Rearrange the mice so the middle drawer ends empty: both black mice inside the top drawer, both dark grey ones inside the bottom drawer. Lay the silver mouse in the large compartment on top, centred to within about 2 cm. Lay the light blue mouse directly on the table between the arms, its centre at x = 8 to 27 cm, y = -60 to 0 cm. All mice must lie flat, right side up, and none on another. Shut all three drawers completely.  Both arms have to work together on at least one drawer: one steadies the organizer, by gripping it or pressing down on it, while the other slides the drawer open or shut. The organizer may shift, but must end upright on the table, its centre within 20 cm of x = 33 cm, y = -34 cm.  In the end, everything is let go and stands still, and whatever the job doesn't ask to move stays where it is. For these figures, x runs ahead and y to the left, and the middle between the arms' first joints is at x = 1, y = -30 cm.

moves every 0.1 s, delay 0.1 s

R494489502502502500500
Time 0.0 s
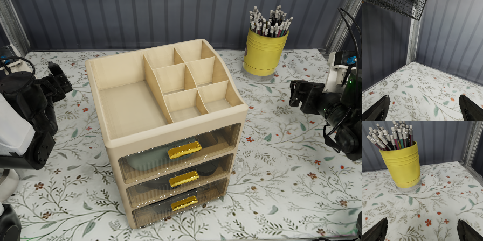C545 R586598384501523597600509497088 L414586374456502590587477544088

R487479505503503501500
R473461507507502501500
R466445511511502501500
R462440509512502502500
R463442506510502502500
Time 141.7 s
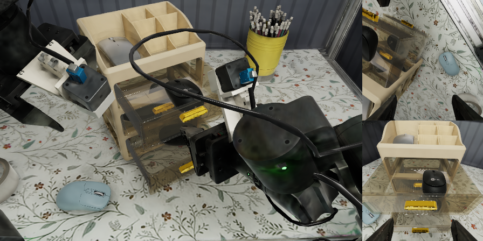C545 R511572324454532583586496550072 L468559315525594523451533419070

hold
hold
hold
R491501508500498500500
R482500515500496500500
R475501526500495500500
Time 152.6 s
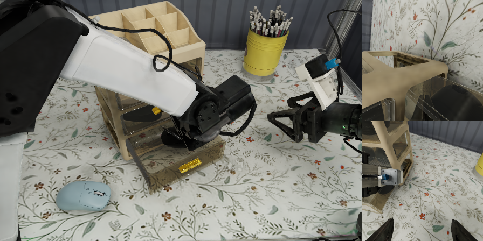C545 R554593354438542566573502568072 L507611360481570569549567445000

L513501489483508487500
L513499490484508488500
L512500490483508489500
L512500489483508490500
L511505488481507491500
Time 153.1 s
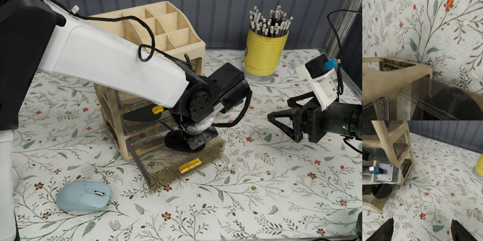C545 R554593354438542566573502568072 L511611357495580559553553434000

L510509486480507493500
L508509485479506493500
L506508484480504494500
L503507483480503496500
L501506482480502498500
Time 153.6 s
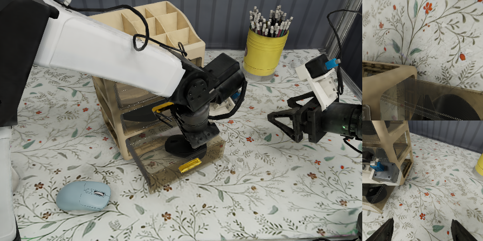C545 R554593354438542566573502568072 L513612354504589545554536424000

L500505482479501499500
L499504481479500500500
L499503481479500500500
L498502480479500500500
L497502480479499500500
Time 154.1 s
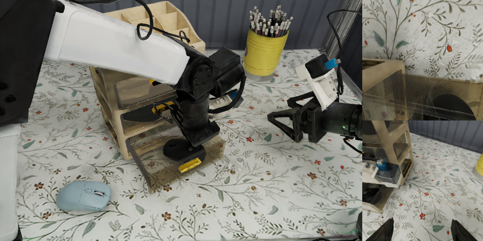C545 R554593354438542566573502568072 L513613351503596528555522419000

L497502480479499500500
L496500478479500500500
L494498476480501499500
L493498476482502498500
L492499476484502498500
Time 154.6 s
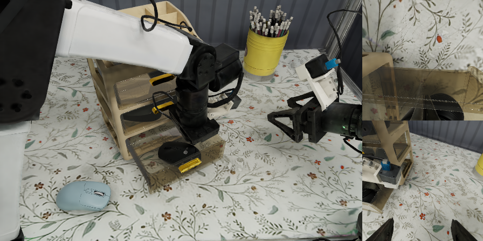C545 R554593354438542566573502568072 L512614347502599512556509418000

L492499478488503499500
L490499479491504501500
L487490483497509503500
L488478487503514504500
L490468491508519504500
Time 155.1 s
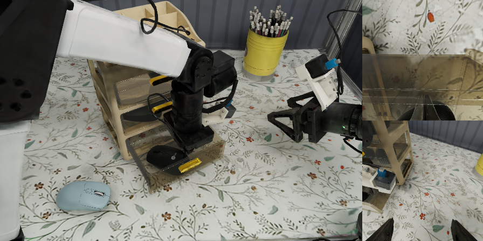C545 R554593354438542566573502568072 L508616343498600504554505416000

L493463493512522505500
L493466494512524506500
L491471495511524507500
L488477495509525509500
L487479495507525510500
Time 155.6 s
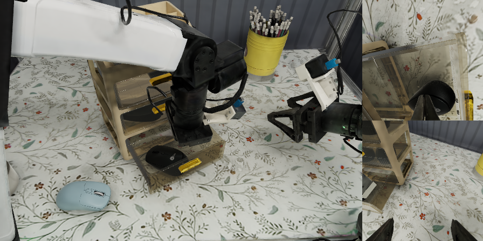C545 R554593354438542566573502568072 L508606340494598520531521407000

L487482495506526511500
L487484495505526511500
L486484495505527511540
L486484495505528512540
L488484495504524510540
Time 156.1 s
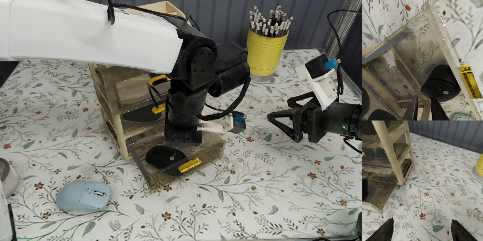C545 R554593354438542566573502568072 L504602339488594532500532405027

L491485496503521508540
L493489496501514505533
L495491496499509503514
L496492496498506501500
L497493495498504500500
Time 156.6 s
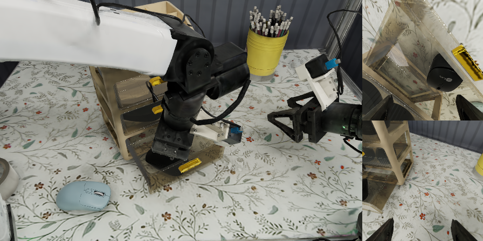C545 R554593354438542566573502568072 L502600338486592538480535408080

L498493495498504499500
L498493495498503499500
L498493495498502499500
L499496496
L500499497
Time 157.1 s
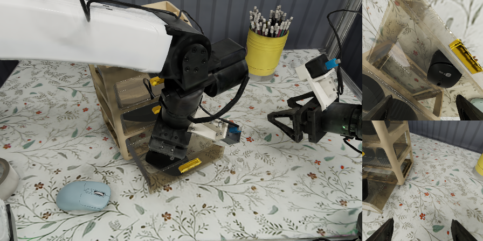C545 R554593354438542566573502568072 L502599338487591538478535409080

L501501498
hold
hold
hold
hold
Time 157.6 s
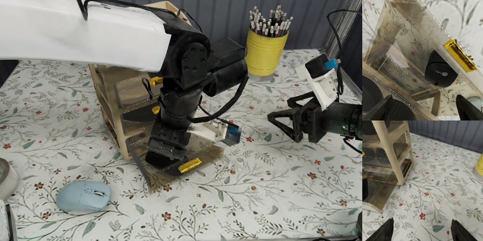C545 R554593354438542566573502568072 L501599337487592536477533408080

hold
L499503499497507502500
L497506498493513504500
L496507497490519506500
L494508497489522507500
L493508497488524508500
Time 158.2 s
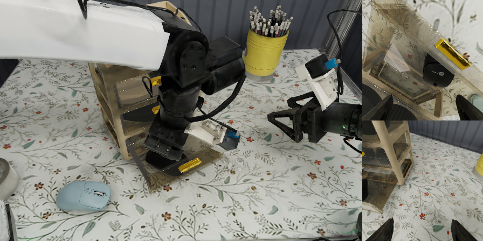C545 R554593354438542566573502568072 L501599336489594533466527410080

L494509496488525508500
L494510496487526508500
L495510496487527507500
L497510497489523506500
L498510498490519505500
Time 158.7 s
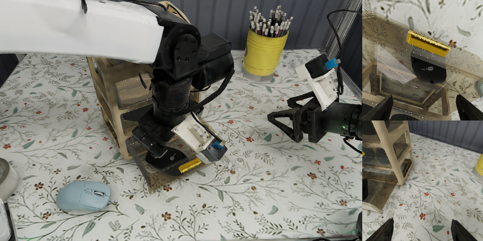C545 R554593354438542566573502568072 L498601334490596524442514420080

L499509499493512504500
L500508500495507503500
L500506500496504502500
L500506500496502502500
L500506500497501502500
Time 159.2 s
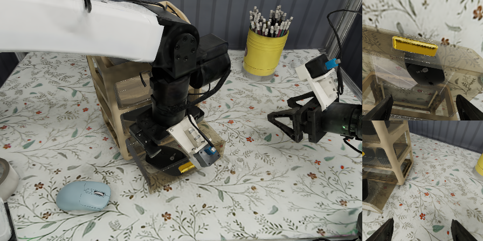C545 R554593354438542566573502568072 L498602333491598520430508429080

L500506501497500502500
L500505500498500502500
L499503500
L499508502501498501500
L499515504504497500500
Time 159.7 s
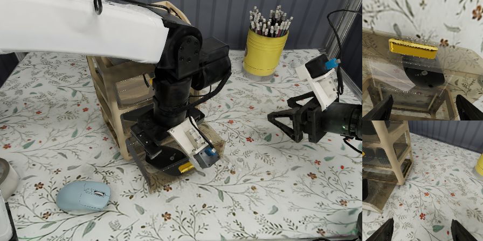C545 R554593354438542566573502568072 L498603333490598518429505430080

L497521504504497500500
L495525504504497501500
L495523505504498501500
L496521508504499501500
L496521510504500502500
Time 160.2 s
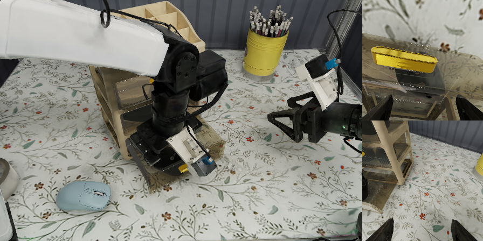C545 R554593354438542566573502568072 L497609333489598518430505429080

L496520512504500503500
L498517512504501503500
L499514512503501503500
L503511508501501502495
L507508506500500501495
